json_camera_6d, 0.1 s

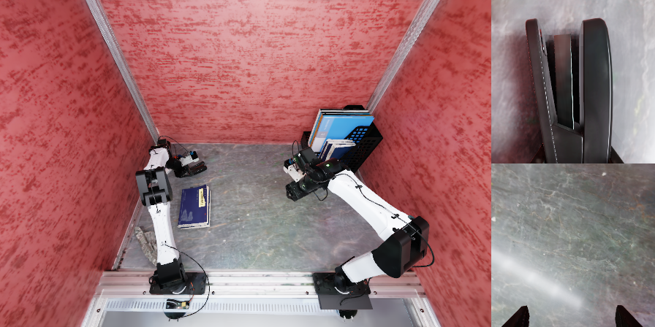R 198 114 797, -17 38 91, 86 -39 33, 60. L -304 48 1076, 43 38 82, 46 69 -56, 36. Camera 883, 1 -63 -78
{"right": {"position": [0.198, 0.114, 0.797], "rotation": [-0.483, -0.836, 0.261, 0.859, -0.394, 0.327], "gripper": 0.060}, "left": {"position": [-0.304, 0.048, 1.076], "rotation": [0.776, -0.619, -0.123, 0.458, 0.687, -0.564], "gripper": 0.036}}

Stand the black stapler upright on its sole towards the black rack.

{"right": {"position": [0.198, 0.114, 0.796], "rotation": [-0.483, -0.836, 0.261, 0.859, -0.394, 0.327], "gripper": 0.059}, "left": {"position": [-0.303, 0.046, 1.070], "rotation": [0.774, -0.622, -0.120, 0.459, 0.682, -0.570], "gripper": 0.025}}
